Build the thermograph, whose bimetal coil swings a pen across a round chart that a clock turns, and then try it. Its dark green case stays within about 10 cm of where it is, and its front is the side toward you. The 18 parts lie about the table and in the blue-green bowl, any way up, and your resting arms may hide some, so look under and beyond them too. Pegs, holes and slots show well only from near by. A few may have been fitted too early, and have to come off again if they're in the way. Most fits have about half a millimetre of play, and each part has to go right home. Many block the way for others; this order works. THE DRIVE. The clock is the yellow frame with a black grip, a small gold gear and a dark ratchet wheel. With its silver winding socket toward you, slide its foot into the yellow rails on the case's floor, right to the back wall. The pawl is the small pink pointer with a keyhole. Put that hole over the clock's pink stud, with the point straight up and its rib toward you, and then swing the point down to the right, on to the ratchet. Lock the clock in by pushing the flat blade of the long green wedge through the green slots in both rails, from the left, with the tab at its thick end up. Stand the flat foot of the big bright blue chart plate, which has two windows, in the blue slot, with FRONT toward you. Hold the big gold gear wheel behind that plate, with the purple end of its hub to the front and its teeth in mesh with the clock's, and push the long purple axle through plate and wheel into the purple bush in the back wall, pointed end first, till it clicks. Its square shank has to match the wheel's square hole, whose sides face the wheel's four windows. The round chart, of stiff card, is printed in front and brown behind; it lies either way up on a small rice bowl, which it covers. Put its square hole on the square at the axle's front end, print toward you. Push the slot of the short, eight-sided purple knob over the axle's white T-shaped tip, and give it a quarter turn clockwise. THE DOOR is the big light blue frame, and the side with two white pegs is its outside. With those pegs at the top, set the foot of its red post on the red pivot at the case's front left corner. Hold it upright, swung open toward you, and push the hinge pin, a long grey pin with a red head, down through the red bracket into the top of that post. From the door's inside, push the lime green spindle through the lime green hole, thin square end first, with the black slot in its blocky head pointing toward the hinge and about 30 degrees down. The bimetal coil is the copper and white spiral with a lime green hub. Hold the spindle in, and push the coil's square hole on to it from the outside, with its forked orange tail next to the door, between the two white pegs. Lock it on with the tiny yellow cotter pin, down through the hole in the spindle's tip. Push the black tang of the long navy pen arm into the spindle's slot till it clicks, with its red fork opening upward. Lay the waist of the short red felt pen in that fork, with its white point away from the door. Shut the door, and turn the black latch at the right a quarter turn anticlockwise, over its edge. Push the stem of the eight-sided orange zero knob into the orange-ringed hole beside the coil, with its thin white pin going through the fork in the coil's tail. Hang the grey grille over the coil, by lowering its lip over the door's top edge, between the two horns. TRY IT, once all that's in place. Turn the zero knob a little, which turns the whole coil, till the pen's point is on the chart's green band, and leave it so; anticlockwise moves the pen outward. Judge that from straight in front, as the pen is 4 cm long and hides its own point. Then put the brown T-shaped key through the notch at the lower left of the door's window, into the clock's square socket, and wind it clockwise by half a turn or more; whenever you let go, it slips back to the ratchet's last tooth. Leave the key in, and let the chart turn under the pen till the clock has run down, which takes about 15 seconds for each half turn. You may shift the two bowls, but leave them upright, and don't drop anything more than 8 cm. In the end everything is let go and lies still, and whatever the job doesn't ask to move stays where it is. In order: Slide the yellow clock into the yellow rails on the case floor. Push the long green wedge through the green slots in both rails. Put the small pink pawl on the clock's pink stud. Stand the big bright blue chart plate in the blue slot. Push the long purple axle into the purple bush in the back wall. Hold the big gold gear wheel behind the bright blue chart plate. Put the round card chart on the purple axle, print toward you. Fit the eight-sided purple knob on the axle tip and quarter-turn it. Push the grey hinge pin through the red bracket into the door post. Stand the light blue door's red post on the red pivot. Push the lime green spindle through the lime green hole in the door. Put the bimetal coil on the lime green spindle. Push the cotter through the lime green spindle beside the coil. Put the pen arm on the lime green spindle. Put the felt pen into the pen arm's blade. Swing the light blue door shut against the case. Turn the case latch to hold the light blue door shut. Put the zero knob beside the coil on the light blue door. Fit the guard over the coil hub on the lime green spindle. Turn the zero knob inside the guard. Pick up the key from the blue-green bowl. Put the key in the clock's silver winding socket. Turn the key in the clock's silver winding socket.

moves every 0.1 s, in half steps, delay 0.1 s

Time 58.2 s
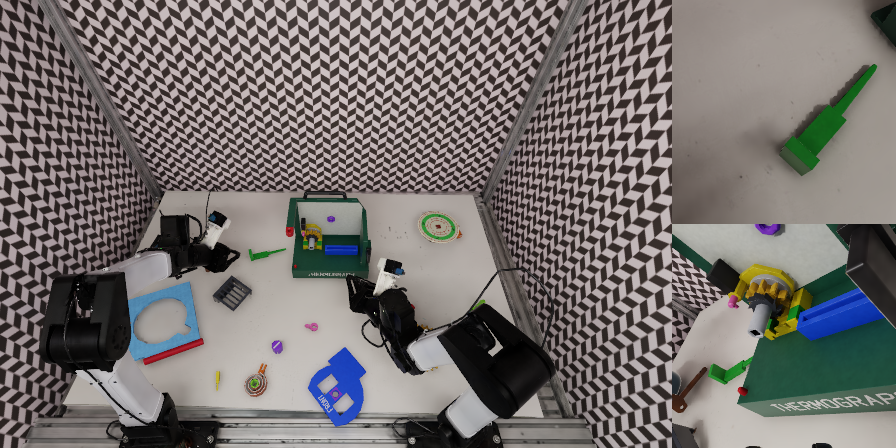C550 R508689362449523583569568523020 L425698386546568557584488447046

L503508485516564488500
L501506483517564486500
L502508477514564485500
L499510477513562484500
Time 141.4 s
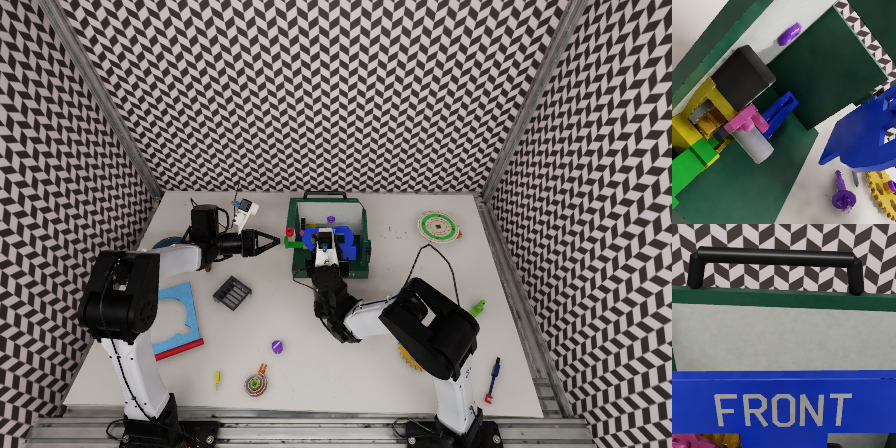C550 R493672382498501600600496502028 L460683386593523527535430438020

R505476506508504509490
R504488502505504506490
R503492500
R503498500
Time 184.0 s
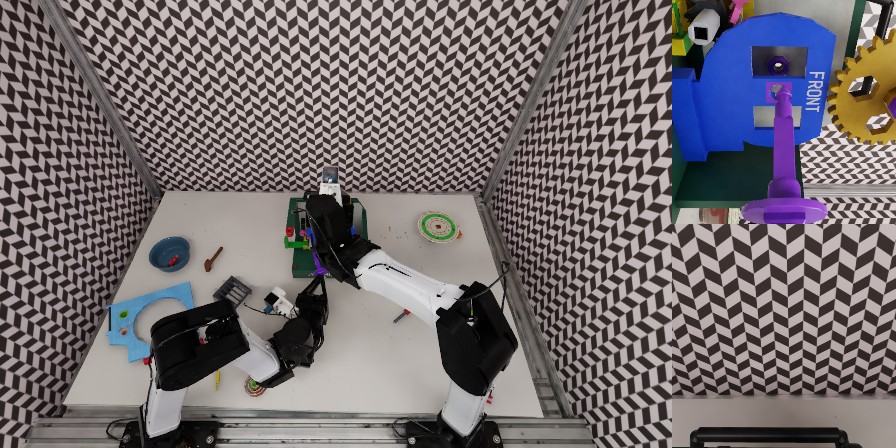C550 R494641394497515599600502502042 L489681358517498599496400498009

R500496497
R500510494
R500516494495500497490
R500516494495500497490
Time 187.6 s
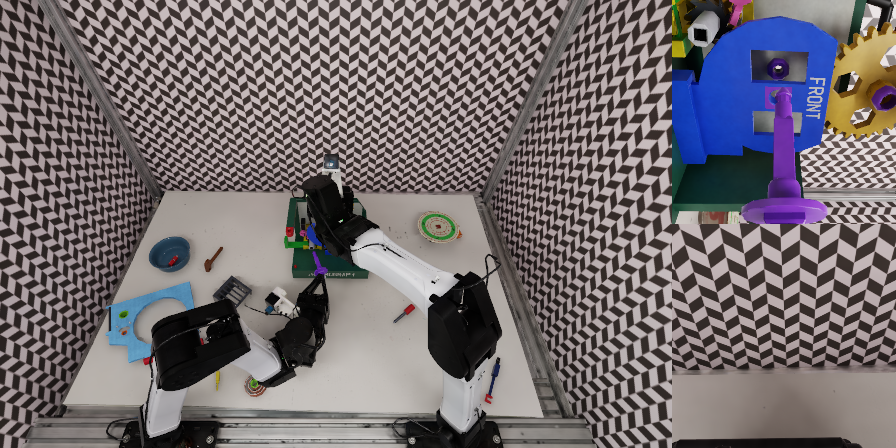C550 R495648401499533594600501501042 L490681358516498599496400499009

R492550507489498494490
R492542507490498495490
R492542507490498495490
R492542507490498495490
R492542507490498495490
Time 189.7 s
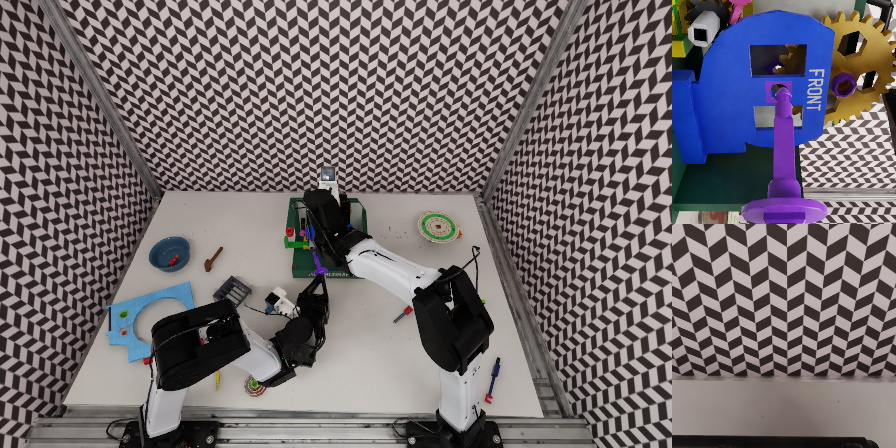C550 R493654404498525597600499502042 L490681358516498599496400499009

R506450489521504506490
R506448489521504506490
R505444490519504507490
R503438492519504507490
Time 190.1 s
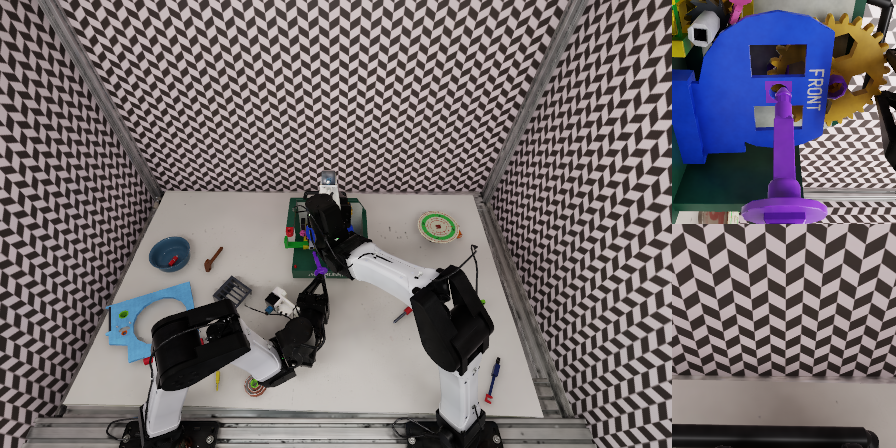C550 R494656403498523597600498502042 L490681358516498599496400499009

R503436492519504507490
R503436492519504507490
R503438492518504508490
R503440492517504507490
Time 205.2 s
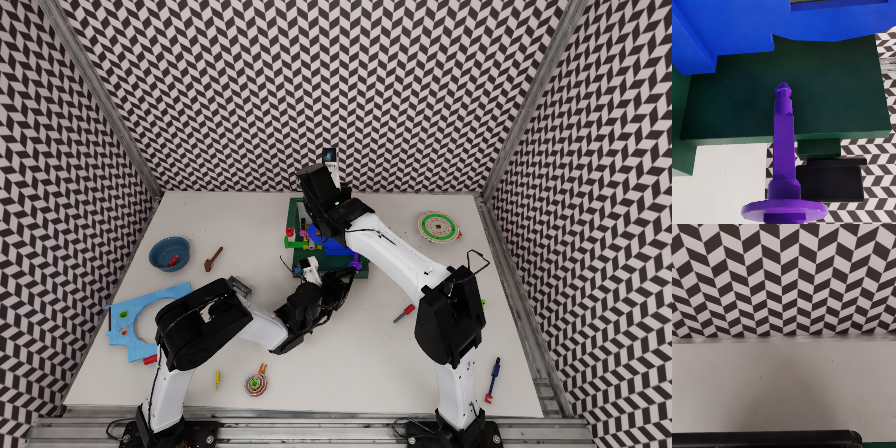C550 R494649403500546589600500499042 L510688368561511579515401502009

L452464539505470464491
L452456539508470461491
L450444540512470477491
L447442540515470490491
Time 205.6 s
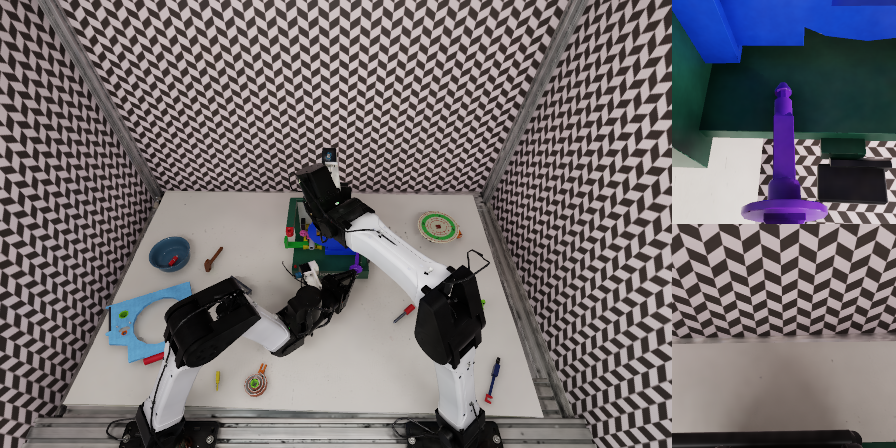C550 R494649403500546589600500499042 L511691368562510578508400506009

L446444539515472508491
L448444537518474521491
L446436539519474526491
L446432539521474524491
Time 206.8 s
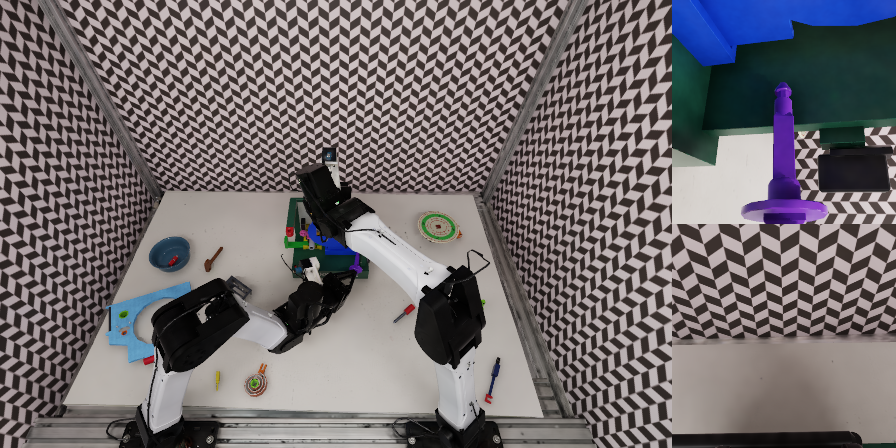C550 R494649403500545589600500499042 L510690367562516577522402503009

L458456534512474487491
L469464522511480491491
L479476513506486495491
L485486507503490497491
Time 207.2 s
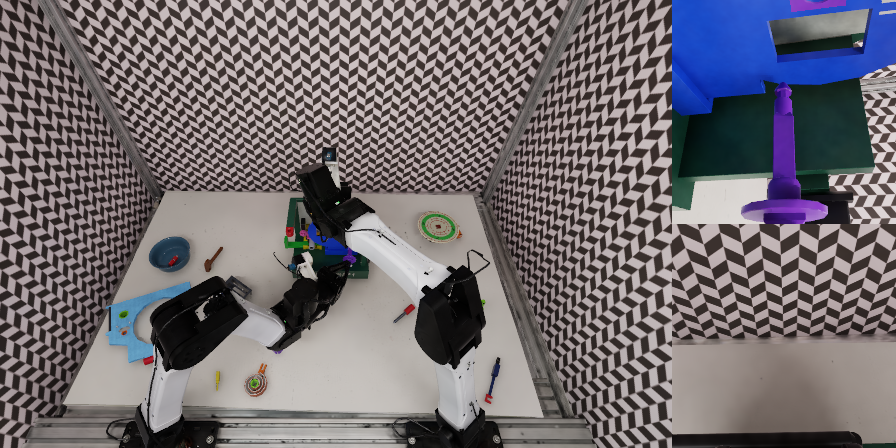C550 R494649403500545589600500499042 L506686372555509583517401500009

L490492504500494500491
L494496500
hold
L502506499
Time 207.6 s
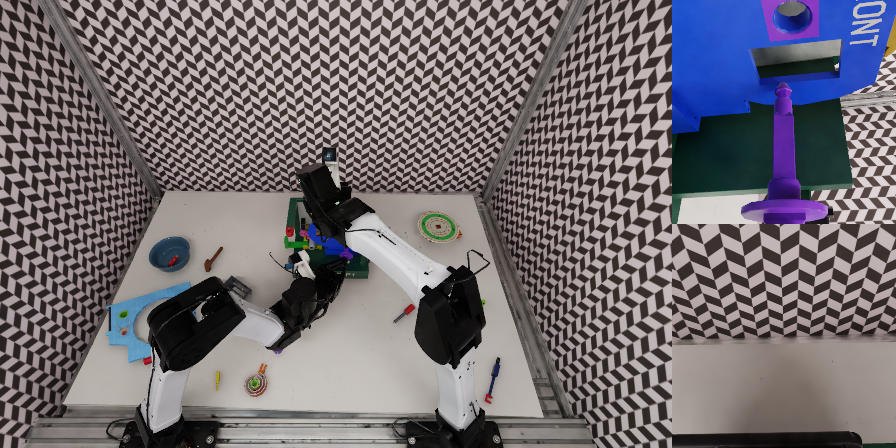C550 R494649403500545589600500499042 L504683373552507585515401499009

L503510497
L503510497
L503508497
L503508497
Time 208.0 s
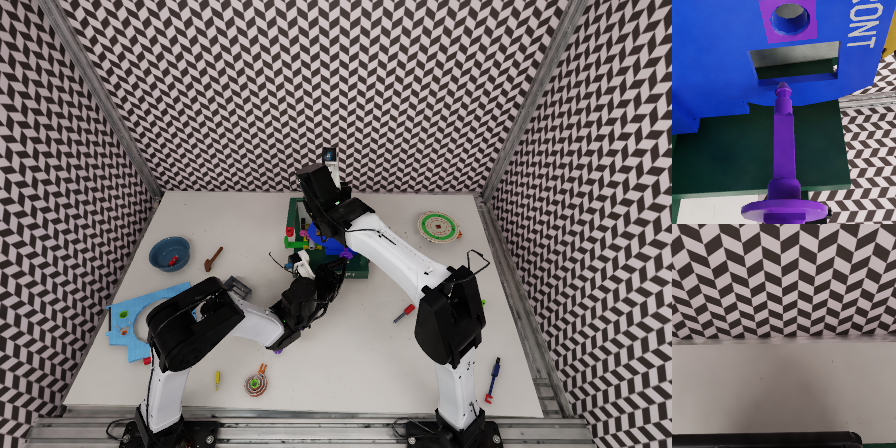C550 R494649403500545589600500499042 L504683373552508585515401499009

L502504499
L502502499
hold
hold
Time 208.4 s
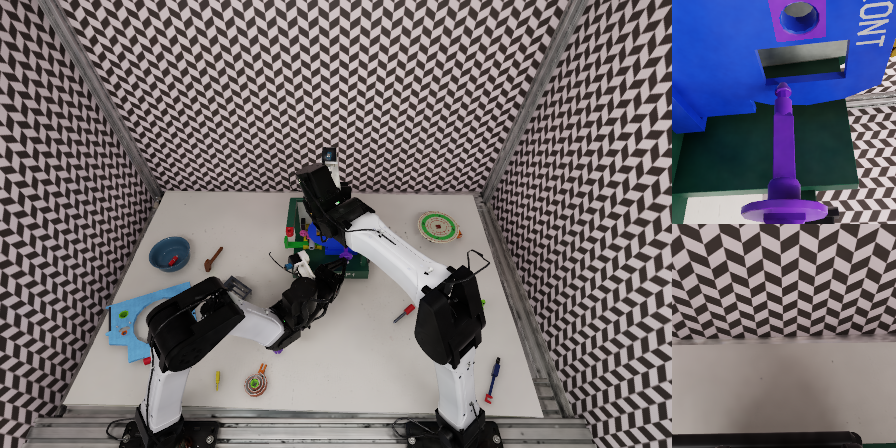C550 R494649403500545589600500499042 L504684372552509585516401500009

hold
R501500492 L494496487
R501498483 L486492475503498500491
R503500476 L475486474
R502506469 L469476482
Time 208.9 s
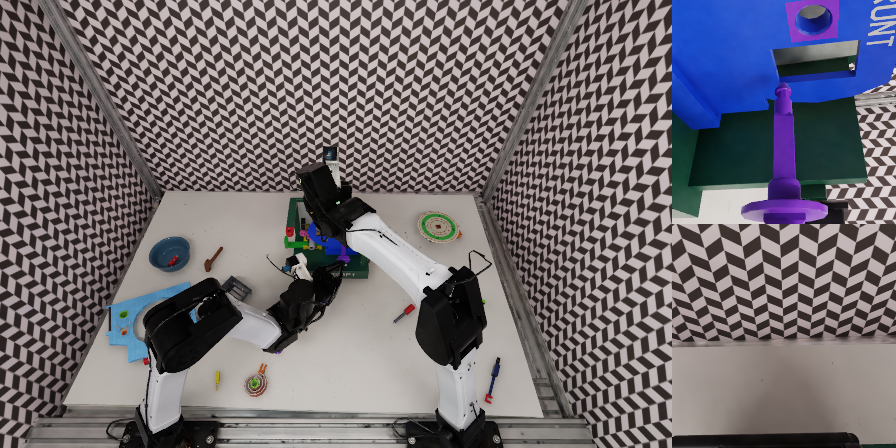C550 R494647402500545590600501499042 L502685371552511585518402502009

R498520464 L461472492505498496491
R494526466 L461472497505496496491
R492530470495498497490 L467476502505496496491
R490530477492496497490 L483482504506498498491
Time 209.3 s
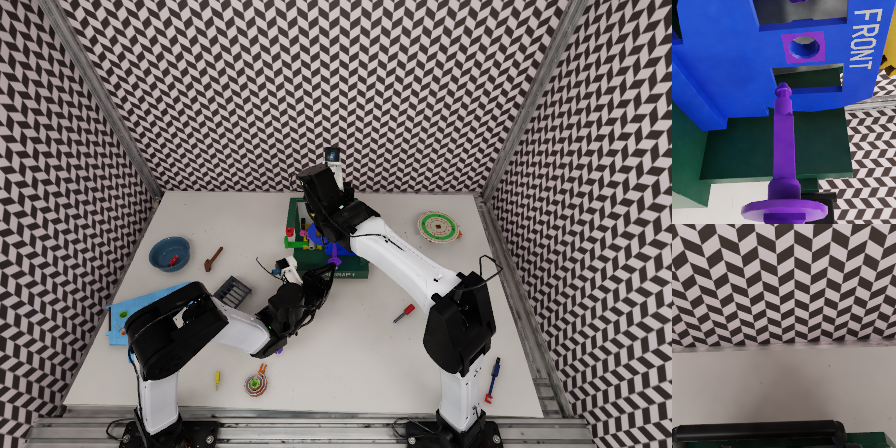C550 R495644399500542591600502498042 L496683368550511586518402502009

R490532479492496497490 L496488501
R491532489490496495490 L501490502
R490534498490496495490 L501490502
R491532505490496495490 L501492502
R491532511490496495490 L500492503
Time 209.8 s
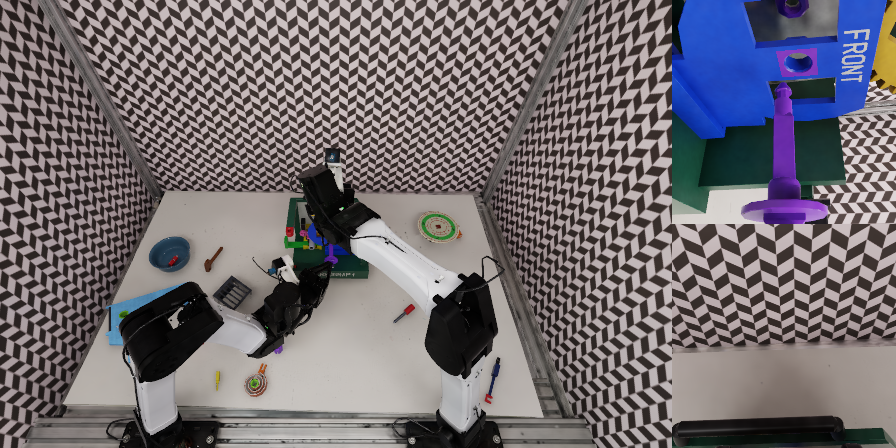C550 R495644399500542591600502498042 L495682368550510586518402502009

R491534513490496495490 L500492503
R489540518490496495490 L498496501
R490550522489498494490
R493554525489498494490
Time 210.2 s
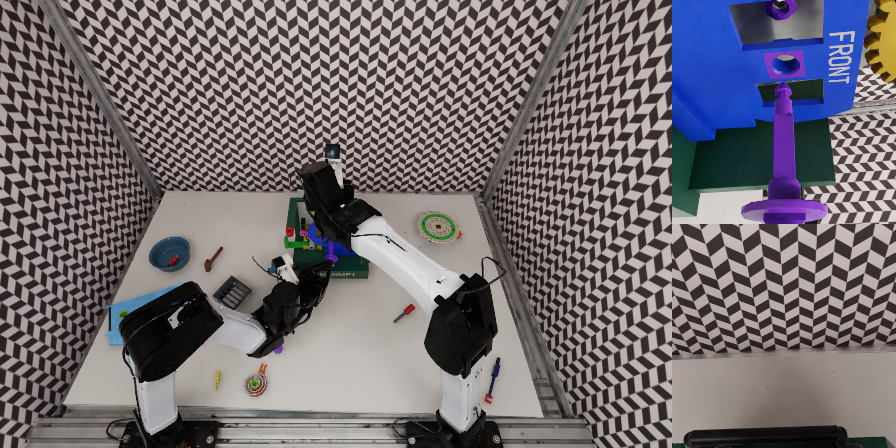C550 R495641399499541591600504499042 L495681368550508586517401500009

R494554521489498494490
R493550514489496494490 L500504500
R491548511489496494490 L500504500
R489546509489496494490 L500504500
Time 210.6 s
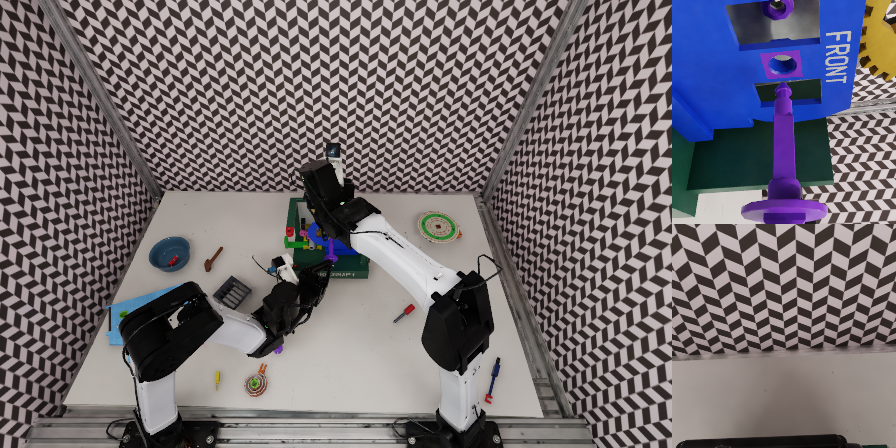C550 R495642401500542591600504499042 L495681368550508586517401499009

R489546509491496492490 L500504500
R491548511491498492490 L500504500
R494546508492498494490
R495532504493498495490
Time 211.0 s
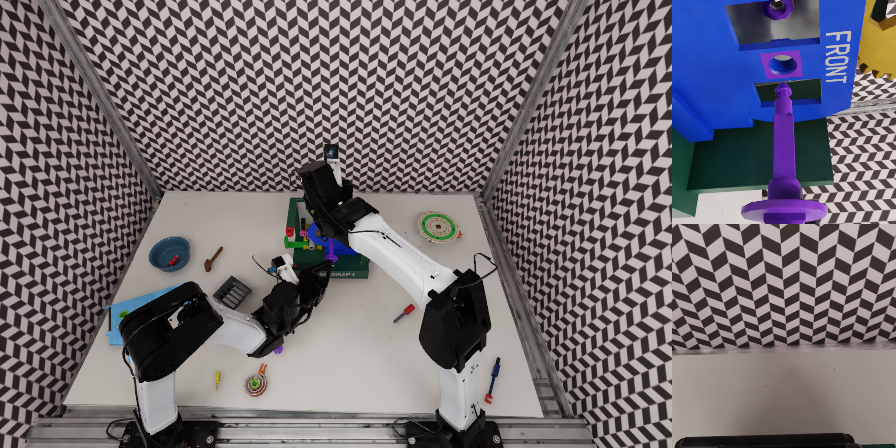C550 R494646402499544590600502499042 L495681368550508586517401499009

R500512500
R502504499
hold
hold
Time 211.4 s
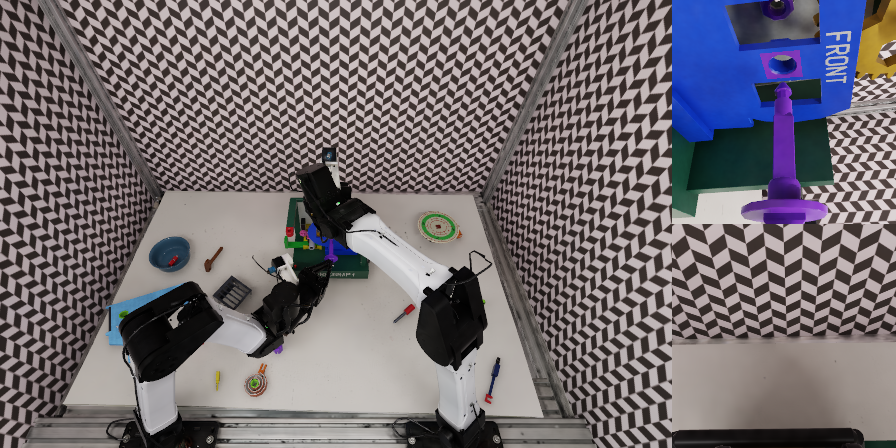C550 R494648402499545589600501500042 L495681368550508586517401499009

hold
hold
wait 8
R500498503513500500490
R498496504528498499490
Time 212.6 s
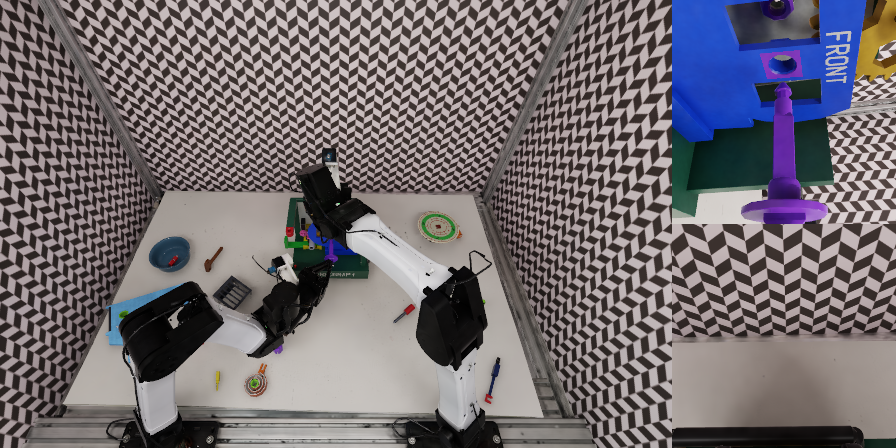C550 R494649402499546589600501500042 L495681368550508586517401499009

R500502503528498499490
R500476503530500504490
R500456503526500506490
R500446500523502509490
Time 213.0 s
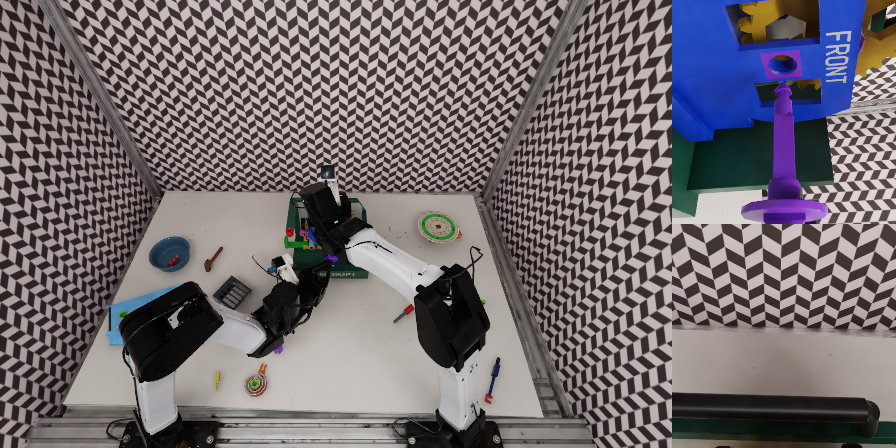C550 R494659402500542591600495502042 L495681368550508586517401499009

R502448499521502509490
R502456499517502507490
R502464496514502507490
R502470496511502506490
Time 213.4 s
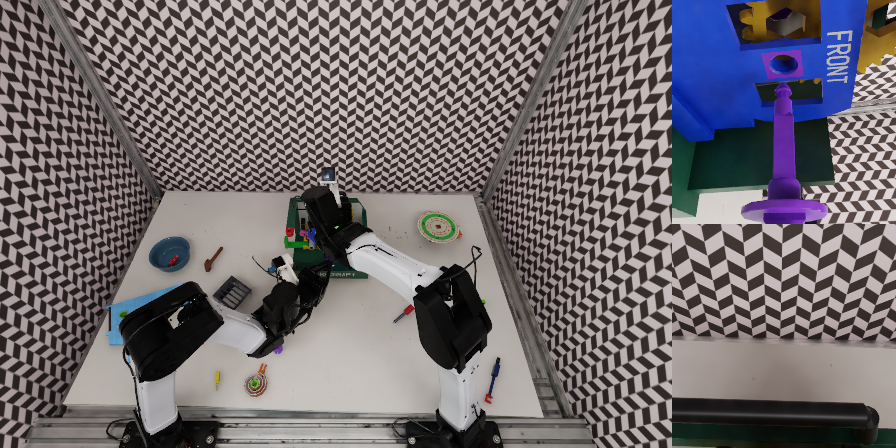C550 R495659403499538592600495502042 L495681368550508586517401499009

R502472496511502506490
R500466497511502506490
R500462497511502506490
R500458497511502506490
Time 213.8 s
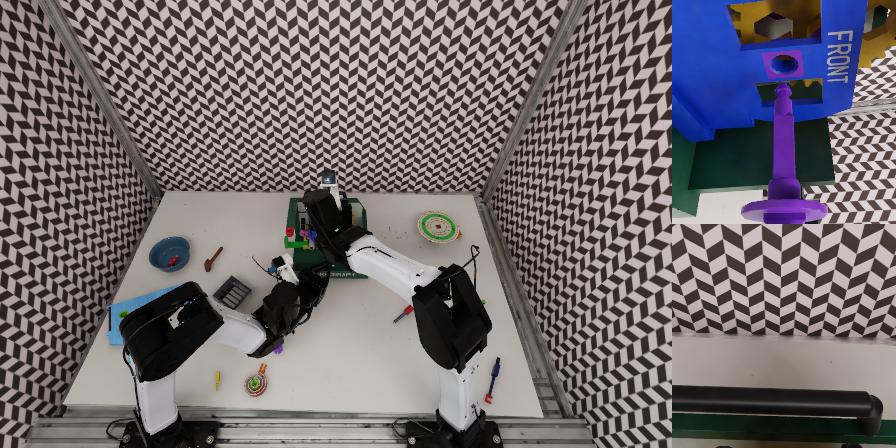C550 R495661403499538592600495503042 L495681368550508586517401499009

R500458497511502506490
R500460497511502506490
R500460497511502506490
R500464497510502505490
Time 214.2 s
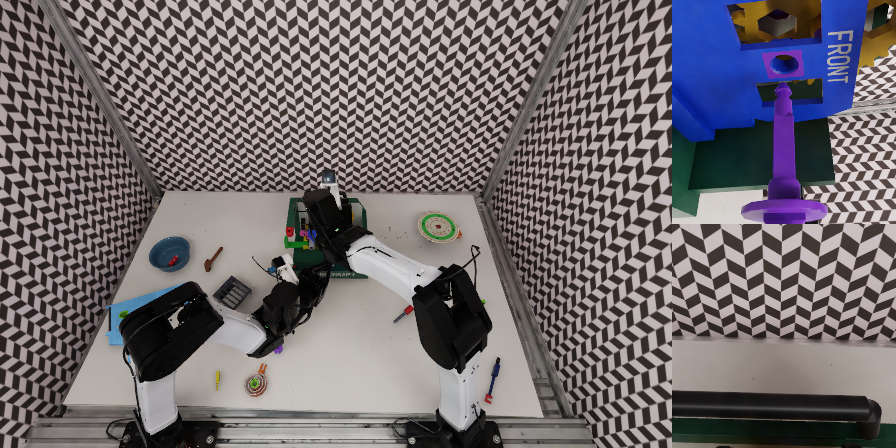C550 R495660403499537593600496502042 L495681368550508586517401499009

R499472496507502505490
R497486497
R495498497
R494504500
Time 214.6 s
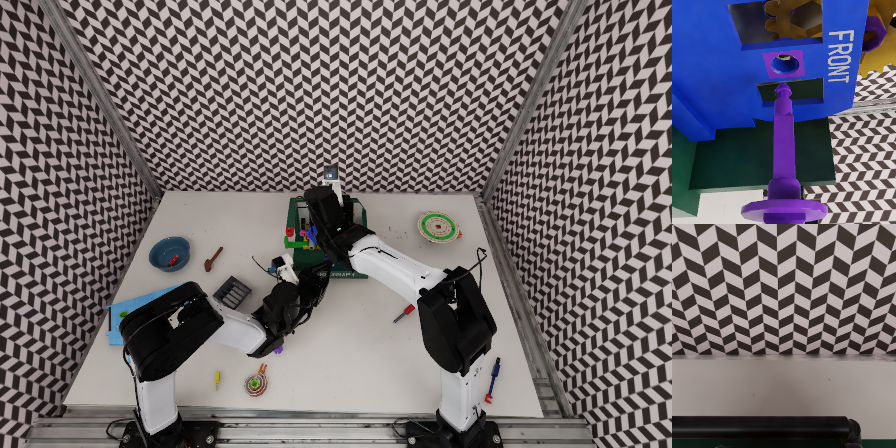C550 R495655402500533594600498501042 L495681368550508586517401499009

R497504500
R497504500
R498504501
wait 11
R498508501
R497514503
R497522503
R497528503
R497530503
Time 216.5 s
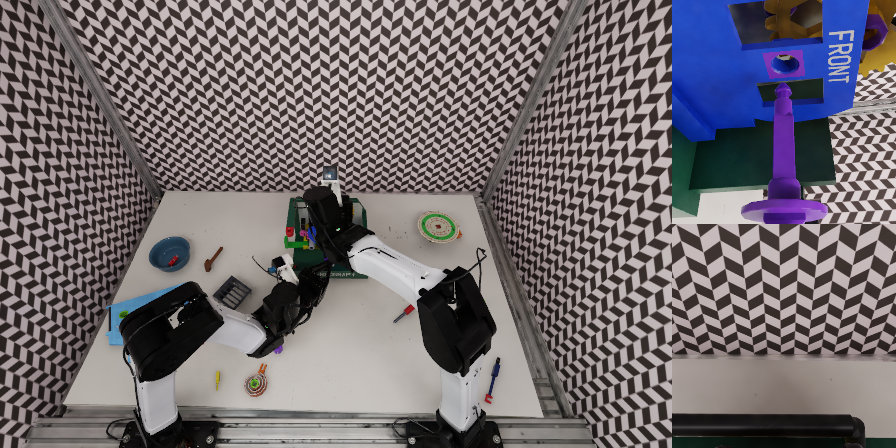C550 R495655402500533594600498501042 L495681368550508586517401499009

R497538503499498498490
R498544501
R498546501496498495490
R497538503
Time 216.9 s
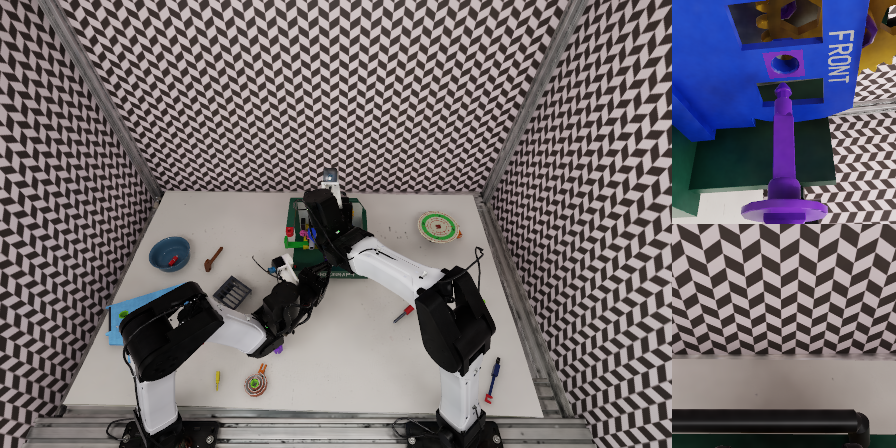C550 R495657402500533595600499501042 L495681368550508586517401499009

R497530503
R498524501
R498522501
R498524501
R498524501
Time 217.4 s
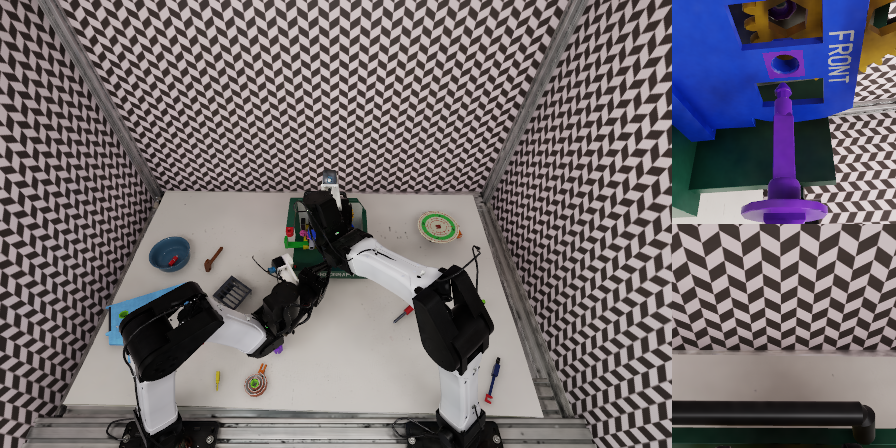C550 R495659403500533594600498501042 L495681368550508586517401499009

R500522500
R500516500
R500506500
hold
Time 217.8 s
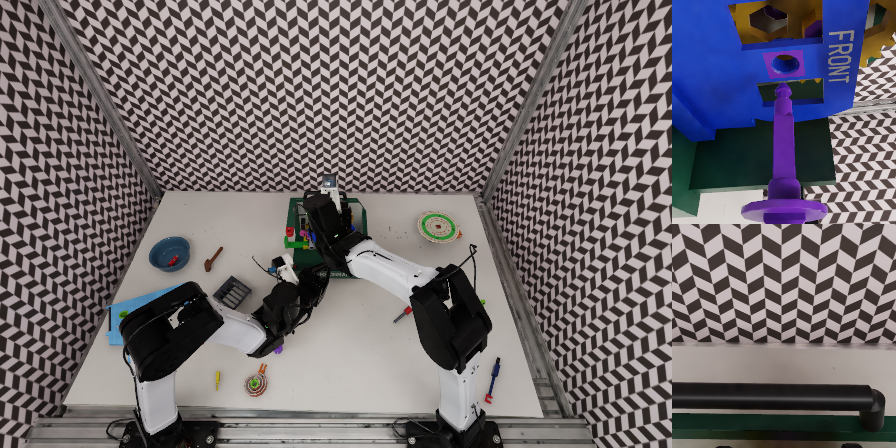C550 R494662402499534594600497502042 L495681368550508586517401499009

hold
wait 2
R501502502
R501504502501500502490
R501508502
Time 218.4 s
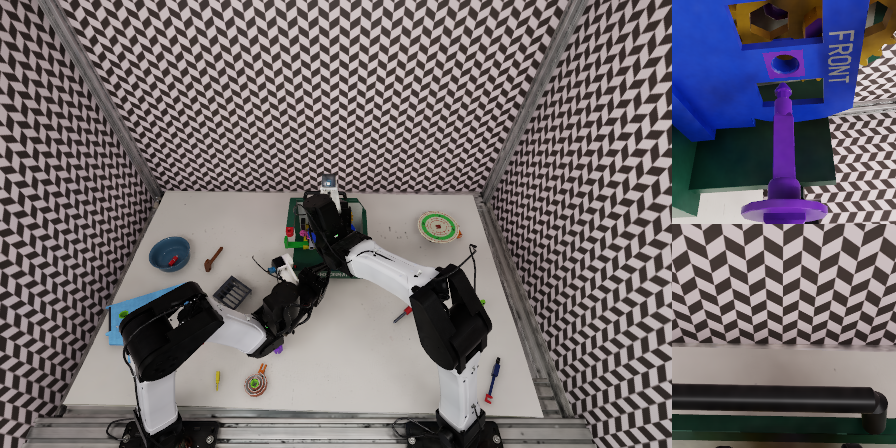C550 R494662402499534594600497502042 L495681368550508586517401499009

R503512500
R503514500
R503514500498502501490
R501514502
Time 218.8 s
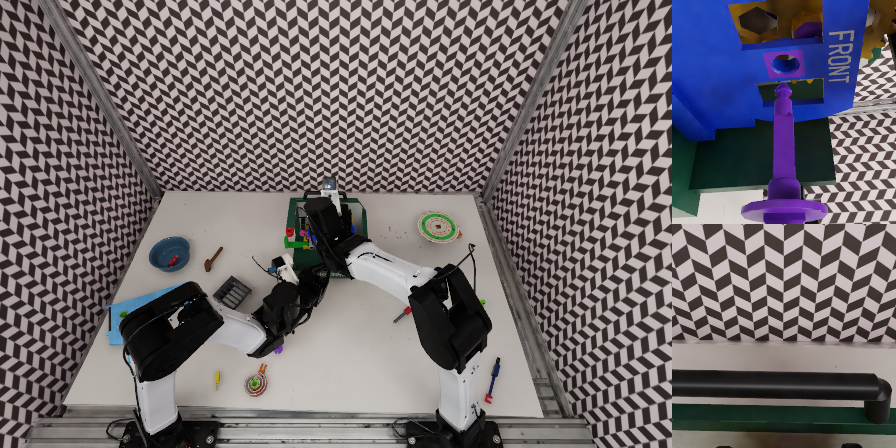C550 R494664402499534594600497502042 L495681368550508586517401499009

R501514502
R501516502496502501490
R501516502
R501512502
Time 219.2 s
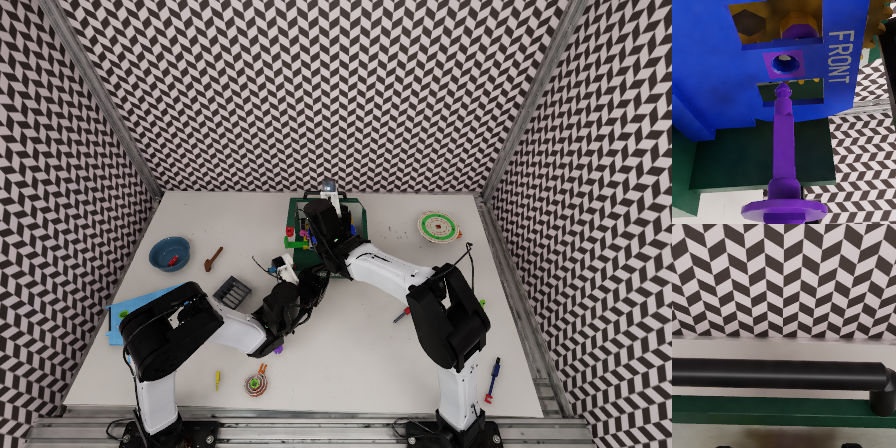C550 R494666402499534594600497502042 L495681368550508586517401499009

R500508500
R502506499
R502504499
R503504500
R502504499
R502504499
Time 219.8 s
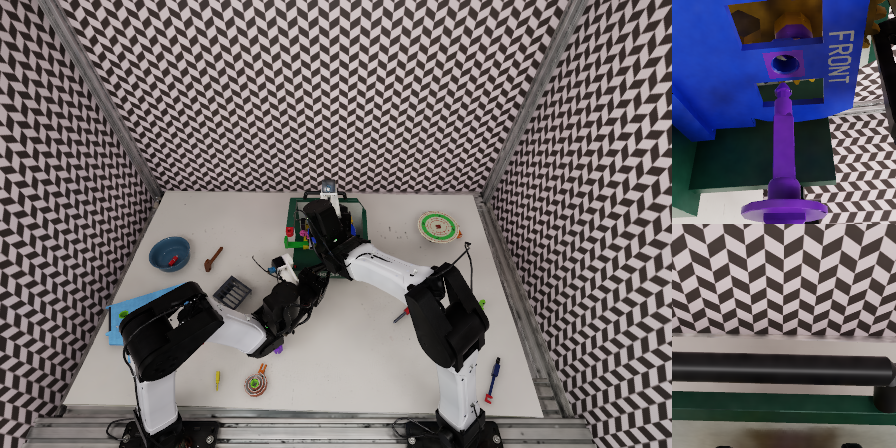C550 R494666402499535594600497502042 L495681368550508586517401499009

R502504499
R502504499
R502504499
hold
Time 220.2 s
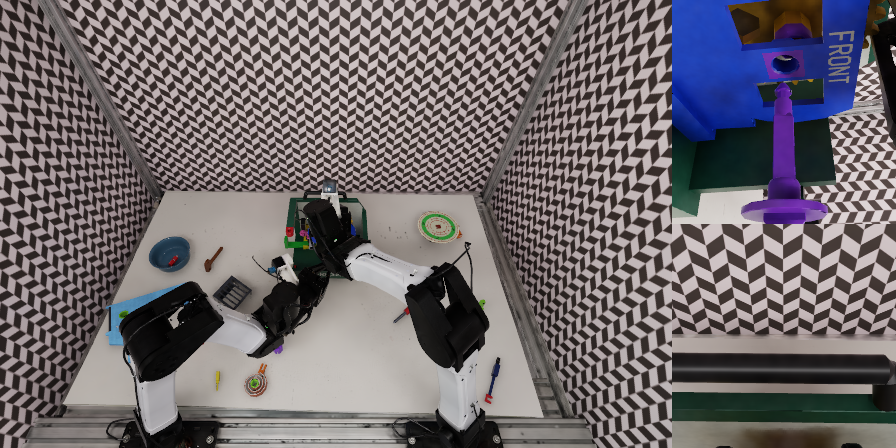C550 R494666402499535594600498502042 L495681368550508586517401499009

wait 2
R500504500
R498506501
R500510503
R500514503
R500512503
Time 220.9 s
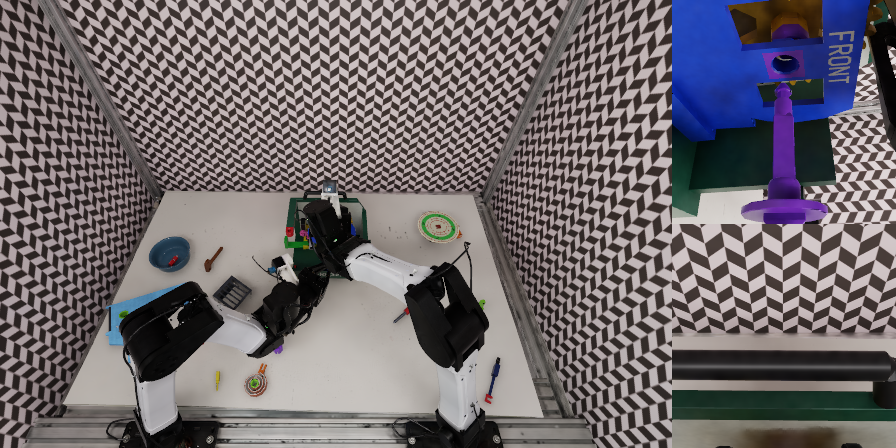C550 R494667402499535594600498501042 L495681368550508586517401499009

R498508501
R500504500
hold
hold
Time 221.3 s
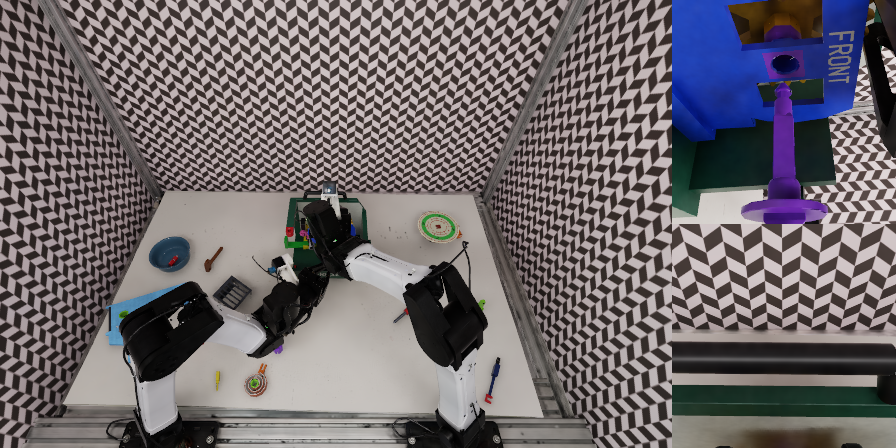C550 R494668402499536593600498501042 L495681368550508586517401500009

L501500504499500498491
L504500507
L503500513497502497491
L504498517
L504494520
L507488520503500495491
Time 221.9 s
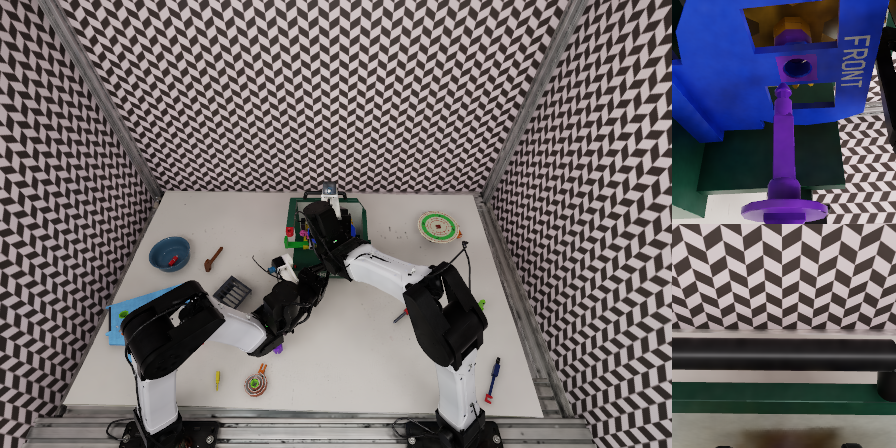C550 R494668402499536593600498502042 L494683370550510586517401501009

L507490515
L506490510
L504484507
L504478507503500495491
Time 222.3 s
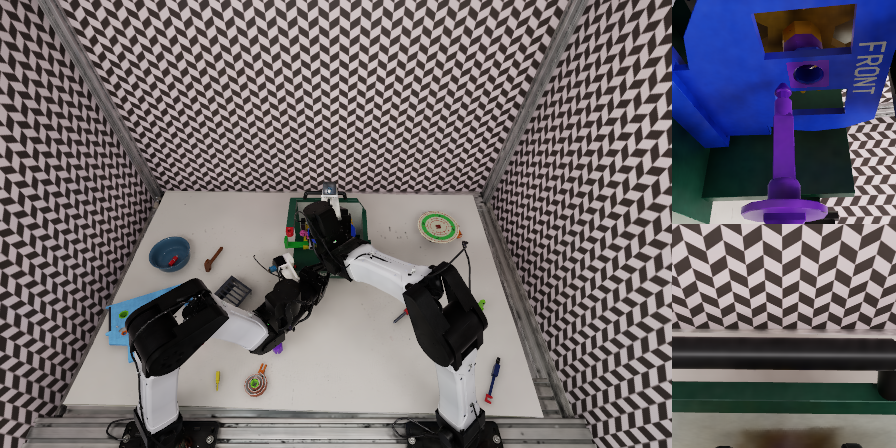C550 R494668402499536593600498502042 L495684371550510586517402502009

L504478507503500495491
L504480507505500496491
L503486503
L501492502
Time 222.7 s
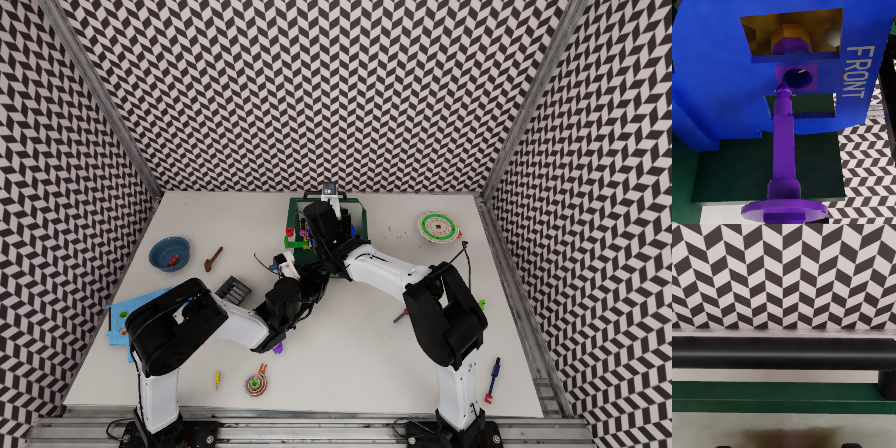C550 R494668402499536593600498502042 L495682372550509586516401501009

L500492500
L500494500
L500494500
L500494500
L500496500
L500496500
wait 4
L501496502
L500496503
L501498504
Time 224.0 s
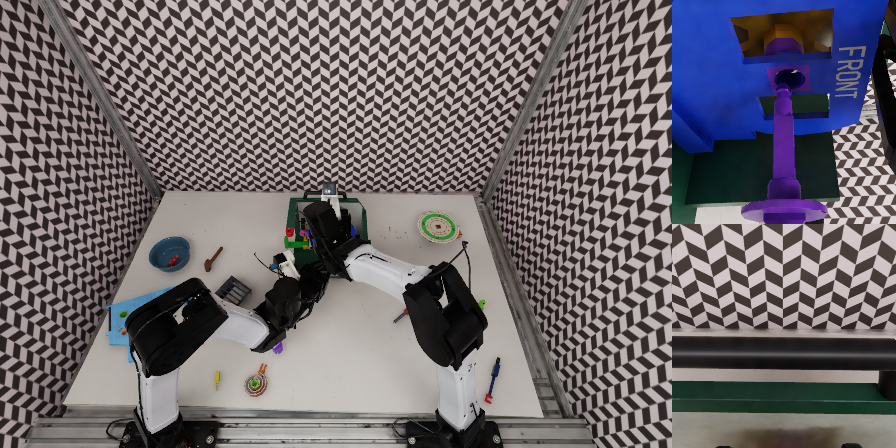C550 R494668402499536593600498502042 L495682372550508586515401500009

L500500503
L500500503
L500502503
L500502503
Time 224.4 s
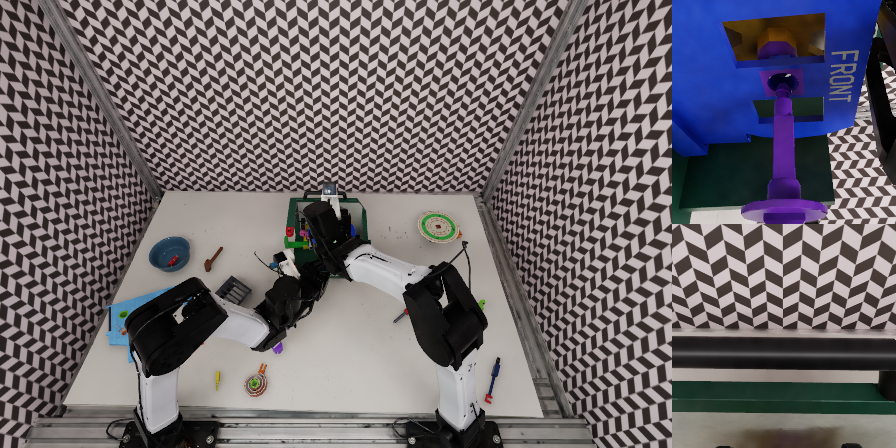C550 R494668402499536593600498502042 L495681372550507586515401500009

L500502503500502500491
L500504503
L500504503
L501504504
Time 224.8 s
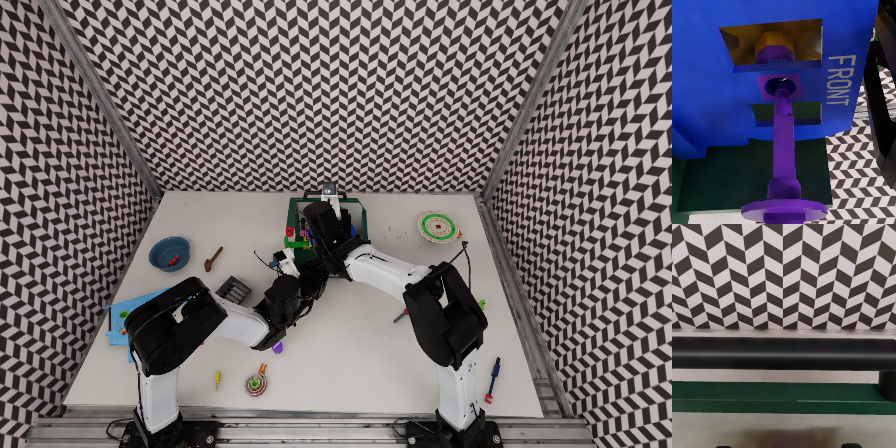C550 R494668402499536593600498502042 L495681373550507586515401499009

L503504503
L501506504
L502506506
L501506507
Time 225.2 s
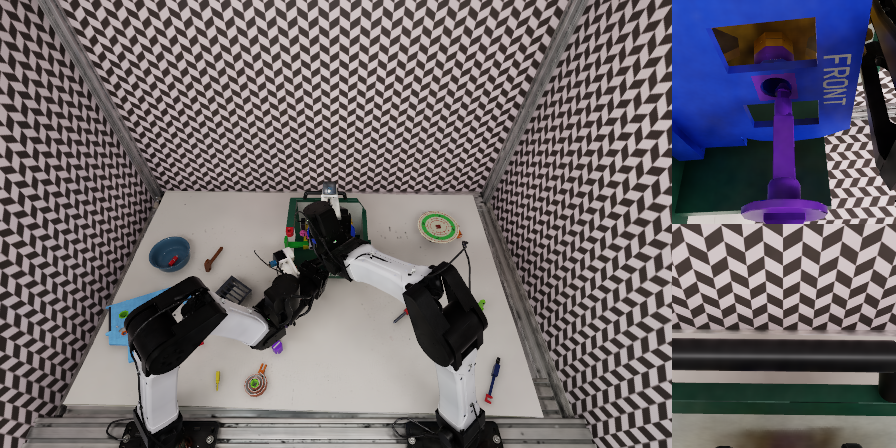C550 R494668402499536593600498502042 L495680373551507586514401499009

L502506509
L501506510
L501506507
L501506507
